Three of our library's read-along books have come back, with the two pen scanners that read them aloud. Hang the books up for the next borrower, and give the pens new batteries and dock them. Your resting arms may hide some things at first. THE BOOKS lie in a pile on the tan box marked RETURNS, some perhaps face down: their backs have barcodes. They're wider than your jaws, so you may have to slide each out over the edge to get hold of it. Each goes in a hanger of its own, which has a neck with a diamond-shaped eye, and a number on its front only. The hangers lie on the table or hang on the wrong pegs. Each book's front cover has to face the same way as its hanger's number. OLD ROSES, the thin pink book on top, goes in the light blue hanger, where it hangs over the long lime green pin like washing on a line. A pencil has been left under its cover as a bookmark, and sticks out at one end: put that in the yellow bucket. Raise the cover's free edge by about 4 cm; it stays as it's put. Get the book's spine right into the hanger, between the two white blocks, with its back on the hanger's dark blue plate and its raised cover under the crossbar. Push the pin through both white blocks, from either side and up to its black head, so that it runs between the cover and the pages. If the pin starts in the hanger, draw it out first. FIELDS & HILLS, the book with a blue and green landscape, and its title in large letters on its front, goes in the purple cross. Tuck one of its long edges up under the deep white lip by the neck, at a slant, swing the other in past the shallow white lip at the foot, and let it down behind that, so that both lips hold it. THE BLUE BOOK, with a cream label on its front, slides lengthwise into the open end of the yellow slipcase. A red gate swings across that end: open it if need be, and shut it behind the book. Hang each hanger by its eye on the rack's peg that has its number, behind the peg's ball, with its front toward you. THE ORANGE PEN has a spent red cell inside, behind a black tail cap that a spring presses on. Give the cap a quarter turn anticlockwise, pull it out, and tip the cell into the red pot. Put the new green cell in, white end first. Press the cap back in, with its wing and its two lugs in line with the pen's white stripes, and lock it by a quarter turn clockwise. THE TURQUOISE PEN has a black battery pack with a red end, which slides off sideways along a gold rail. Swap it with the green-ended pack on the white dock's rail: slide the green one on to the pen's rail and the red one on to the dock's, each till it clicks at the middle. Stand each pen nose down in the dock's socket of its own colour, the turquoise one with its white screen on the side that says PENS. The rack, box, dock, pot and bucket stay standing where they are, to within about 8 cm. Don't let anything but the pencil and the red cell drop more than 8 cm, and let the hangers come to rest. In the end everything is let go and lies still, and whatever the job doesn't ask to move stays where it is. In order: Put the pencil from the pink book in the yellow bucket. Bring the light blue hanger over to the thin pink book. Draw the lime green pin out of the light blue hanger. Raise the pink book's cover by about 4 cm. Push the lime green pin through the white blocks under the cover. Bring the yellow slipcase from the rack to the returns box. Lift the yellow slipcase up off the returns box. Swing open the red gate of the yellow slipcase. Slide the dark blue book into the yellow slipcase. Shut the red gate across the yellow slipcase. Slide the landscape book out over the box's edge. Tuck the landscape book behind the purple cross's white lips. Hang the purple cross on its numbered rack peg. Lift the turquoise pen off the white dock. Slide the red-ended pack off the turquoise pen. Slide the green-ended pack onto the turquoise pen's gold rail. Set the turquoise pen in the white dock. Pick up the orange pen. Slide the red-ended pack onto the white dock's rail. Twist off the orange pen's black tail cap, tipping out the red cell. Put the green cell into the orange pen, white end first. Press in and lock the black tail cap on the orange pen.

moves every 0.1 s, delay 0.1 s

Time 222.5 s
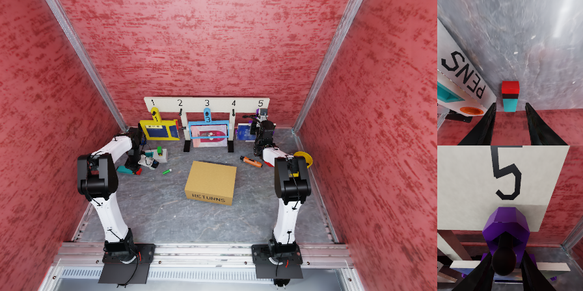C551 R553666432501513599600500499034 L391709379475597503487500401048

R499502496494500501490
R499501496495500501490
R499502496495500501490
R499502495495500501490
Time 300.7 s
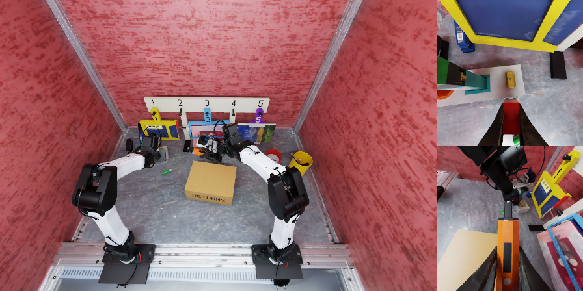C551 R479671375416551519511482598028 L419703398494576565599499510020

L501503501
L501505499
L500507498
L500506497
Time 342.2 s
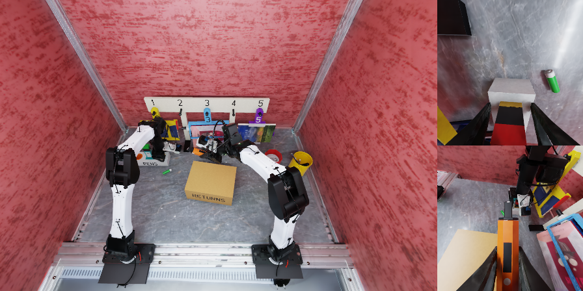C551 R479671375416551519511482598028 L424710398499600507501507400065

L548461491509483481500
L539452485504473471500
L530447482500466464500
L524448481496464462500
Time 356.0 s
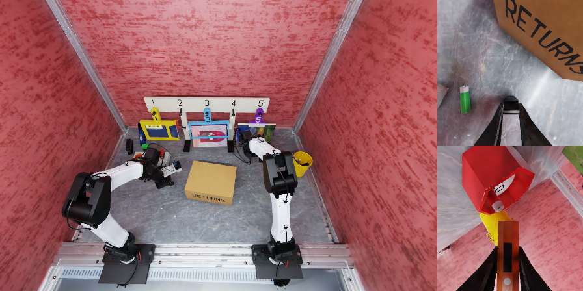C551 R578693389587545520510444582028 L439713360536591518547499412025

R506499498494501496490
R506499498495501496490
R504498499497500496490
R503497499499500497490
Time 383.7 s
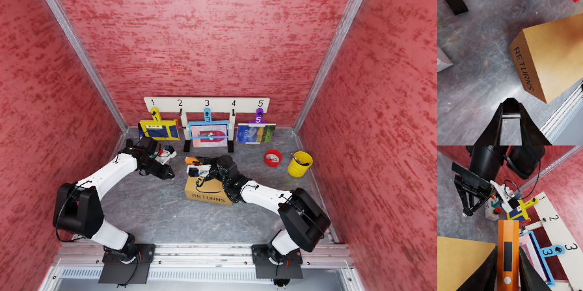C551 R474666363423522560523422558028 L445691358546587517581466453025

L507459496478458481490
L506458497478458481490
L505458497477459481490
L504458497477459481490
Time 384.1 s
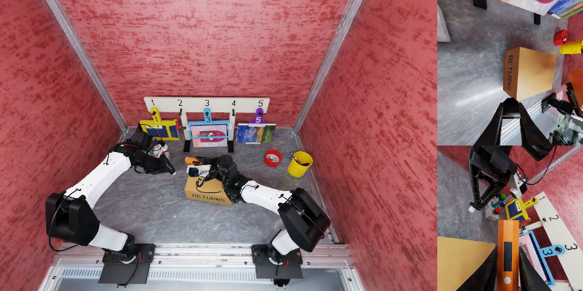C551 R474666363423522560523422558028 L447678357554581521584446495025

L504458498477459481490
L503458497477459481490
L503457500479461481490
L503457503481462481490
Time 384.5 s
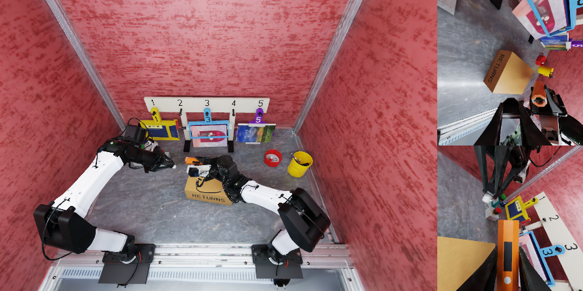C551 R474666363423522560523422558028 L449664357560575527566434537025

L513474505488474486490
L523491507493485492490
L523504506497493497490
L517508508499496500490
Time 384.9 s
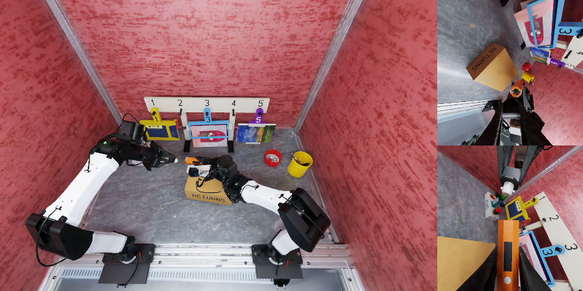C551 R474666363423522560523422558028 L453655356563570532545432558025

L506510511500496501490
L501511511500497502490
L499511511501497503490
L499511510501498503490
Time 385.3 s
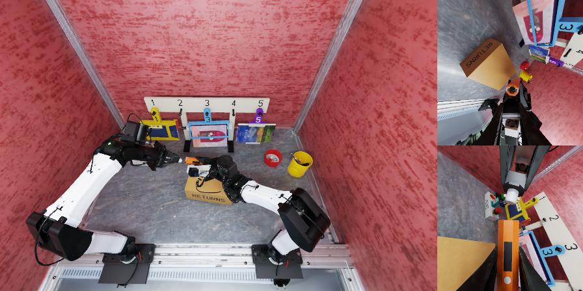C551 R474666363423522560523422558028 L456654356564569533543432560025

L499511510501498503490
L499511509501499503490
L500509507500499503490
L500505505
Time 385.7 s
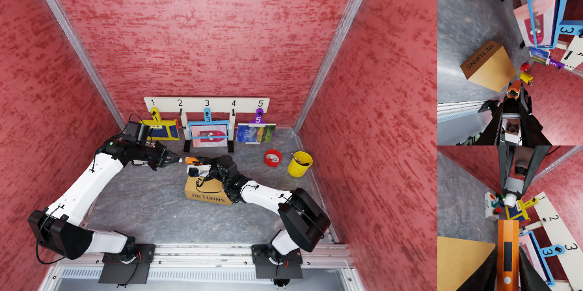C551 R474666363423522560523422558028 L456656358563570533543433560025

L500501503
hold
hold
hold
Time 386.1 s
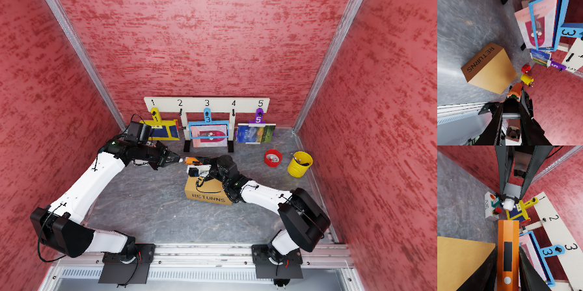C551 R474666363423522560523422558028 L456657359561571534544433560025

hold
L503500501501499500490
L507502502502499501490
L508503502
L507504501
L504504501
L503504501
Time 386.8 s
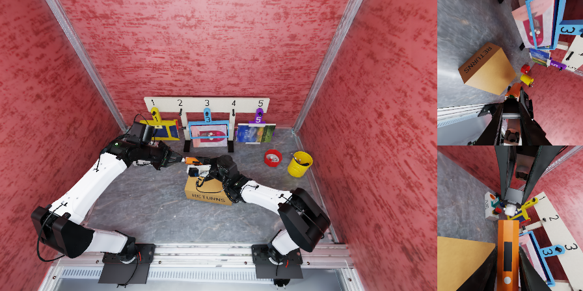C551 R474666363423522560523422558028 L459657359561571535545432559025

L503504501
L503505501
L503505500
L503504500498500500490
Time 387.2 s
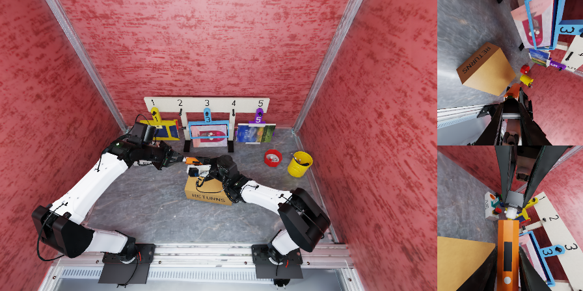C551 R474666363423522560523422558028 L460658359561571536544432559025

L503502502
L504500503
L505495504501499497490
L505491505502498496490
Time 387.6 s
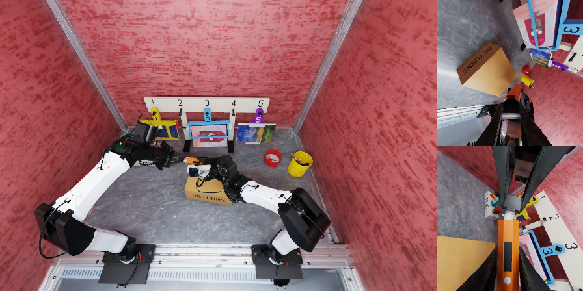C551 R474666363423522560523422558028 L460659360560572535545433560025

L505490506504497493490
L506489507507496490490
L506490506509495488490
R498498498 L505489504510494486490
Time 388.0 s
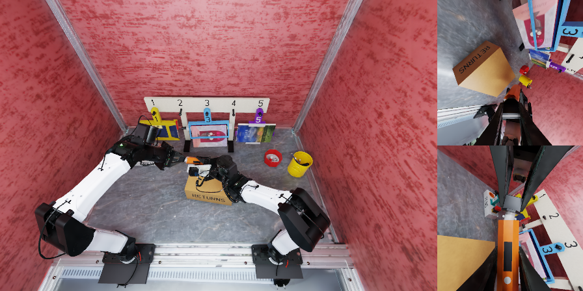C551 R475667363424523561524422558028 L461660360562569537540432561025

R498497498 L504489503510494486490
R498497498 L503490503509493486490
R499497498 L503491502508494488490
R499497499 L502493502507495490490
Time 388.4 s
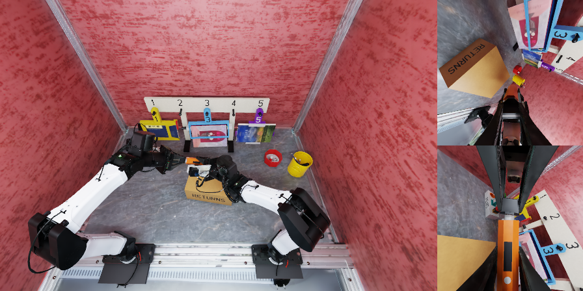C551 R474667363424523560523422559028 L461661360566560544529425559025

R500497500 L502495501506496492490
R500497500 L501494501505497494490
R500498500 L501495500503498497490
R500498500 L501497499501500499490
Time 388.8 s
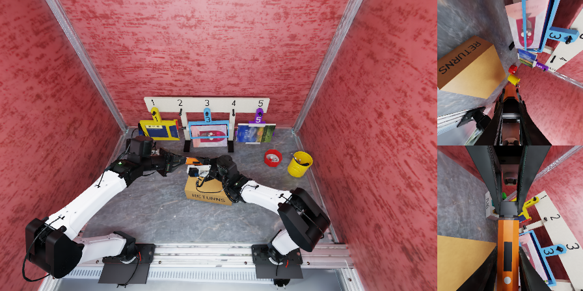C551 R474667363423523560523423559028 L462661359569554548522421557025

L502498499
L502498499
L502498499
L502498499
L502498499
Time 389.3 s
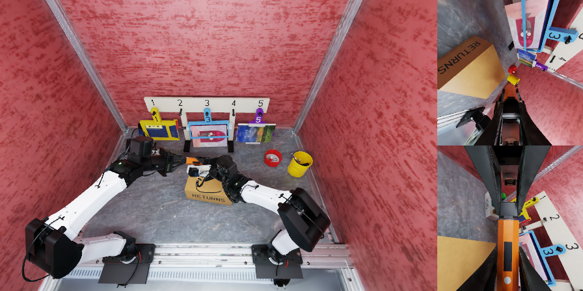C551 R474667363423522560523422559028 L462661359569554549522421557025

L502498499
L501498499
hold
hold
hold
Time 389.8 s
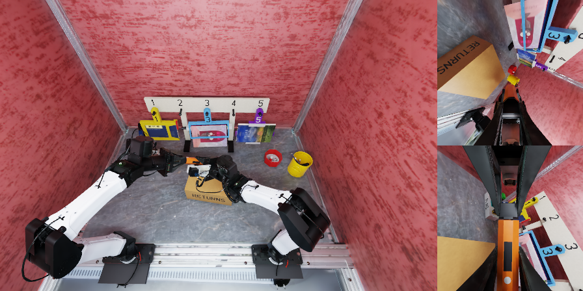C551 R474666363423522560523422558028 L462661359568554549522421557025

hold
R497494497501497502490 L502501498500501499490
R492487493502495504490 L505503496499502499490
R493488493502495503490 L504503496
R493489494502496503490 L504504496
R493489494502496503490 L505501498505505500490
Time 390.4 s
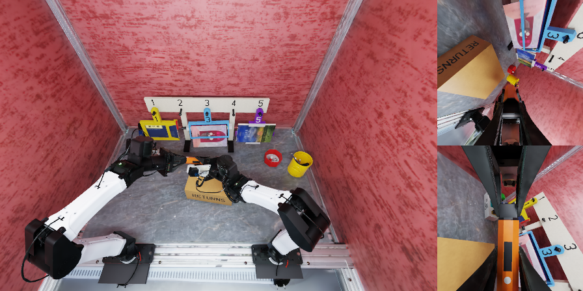C551 R474666363423521560524422558028 L462660359569553549521420557025

R493489494502496503490 L506498499512508501490
R493489494502496503490 L506498499518510503490
R493489494502496503490 L506497499521512504490
R493489494502496503490 L506497499524514504490
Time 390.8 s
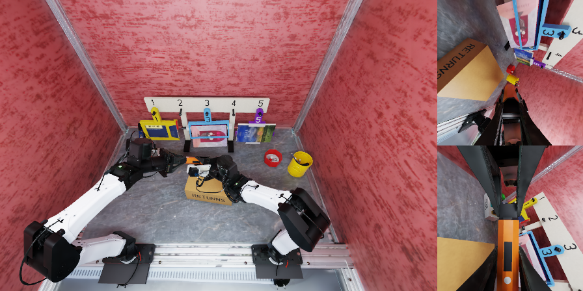C551 R474666363423521560524422558028 L463660359570549552524416548025

R494490494502496503490 L507496499526515505490
R494490494502496503490 L507496498528516505490
R494490494502496503490 L507496498530517505490
R494491494502496503490 L507496497531518506490
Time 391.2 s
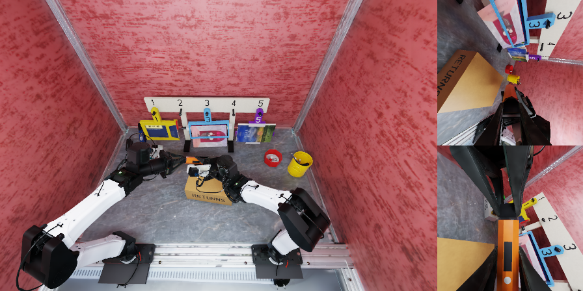C551 R474665363423521560524422558028 L463660359573541556532409525025

R494491495501496503490 L507497496532518506490
R494491495501496503490 L508496495533519507490
R494492494501496502490 L507497495534519507490
R494491494501496502490 L507497494534519507490
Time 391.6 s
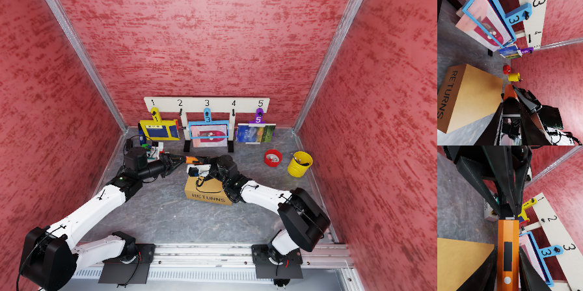C551 R474665363422520560524422557028 L463659359577529556539408494025

R495492495501496502490 L507498494534519507490
R495492495501497502490 L507498494533519507490
R495492496501497502490 L507499494533519507490
R495492496501497502490 L507500494532518507490
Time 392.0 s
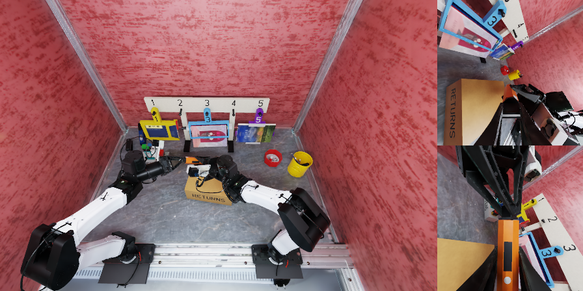C551 R473665362422520559523422558028 L463659359583518553542417463025

R495492496501497502490 L507501494532518507490
R495492496501497502490 L506502494530517507490
R495492496501497502490 L506503494528516506490
R495492495501497502490 L505504494526514506490
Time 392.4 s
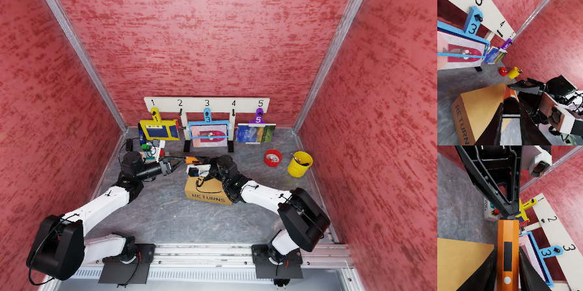C551 R474665363422520560524421557028 L463659359588509546540433437025

R495492495501497502490 L505504494524513506490
R495492495501496503490 L504506496519511505490
R495492495501496503490 L503509498514509505490
R495493495500496502490 L503509498509507504490
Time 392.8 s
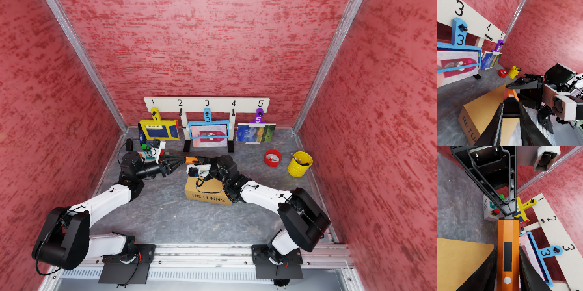C551 R474665363422520560524421557028 L463658359592504539536449422025

R495493495500496503490 L503509497505505503490
R495493495500496503490 L503509498502504503490
R495493495500496503490 L503509498500503502490
R499500498498499500490 L501507499501503502490
